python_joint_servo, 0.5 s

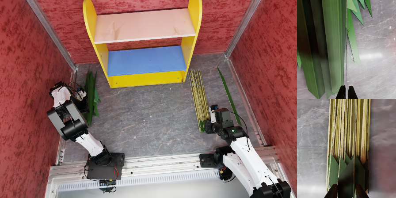R joints 13 40 22 -42 0 9, 187 -267 60, 50 9 -86, 8 -99 -6, 21. L joints 35 100 71 -66 14 28, 260 436 71, 5 -25 -97, 12 -96 25, 2. Camera -150 47 968, 48 3 -88, 1 -100 -2
right.servo_j([0.228, 0.692, 0.390, -0.732, 0.007, 0.155])
right.gripper.move(0.021)
left.servo_j([0.611, 1.749, 1.245, -1.157, 0.244, 0.483])
left.gripper.move(0.002)

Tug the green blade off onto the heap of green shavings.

right.servo_j([0.313, 0.777, 0.437, -0.750, 0.111, 0.239])
right.gripper.move(0.000)
left.servo_j([0.647, 1.815, 1.305, -1.207, 0.249, 0.569])
left.gripper.move(0.000)
